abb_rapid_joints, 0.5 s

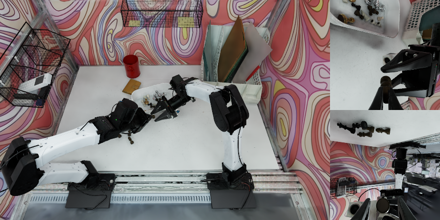R joints 30 116 83 -51 -71 92, 259 24 149, -43 84 -34, -88 -47 -6, 37. L joints -48 66 40 -12 -4 -78, 240 49 168, 57 -55 -62, 26 -59 76, 9. Camera -196 -28 879, 56 1 -83, 0 -100 -1
T_ROB_R: MoveAbsJ [29.5,116.1,82.5,-51.4,-70.7,91.8], vmax, fine, tool0;
T_ROB_R: g_MoveTo 36.6;
T_ROB_L: MoveAbsJ [-48.4,65.6,40.0,-12.0,-3.8,-77.6], vmax, fine, tool0;
T_ROB_L: g_MoveTo 8.9;

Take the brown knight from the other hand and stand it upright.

T_ROB_R: MoveAbsJ [19.2,107.3,81.9,-72.2,-49.3,57.3], vmax, fine, tool0;
T_ROB_R: g_MoveTo 37.4;
T_ROB_L: MoveAbsJ [-45.1,71.9,48.8,-33.7,-1.4,-38.9], vmax, fine, tool0;
T_ROB_L: g_MoveTo 0.0;
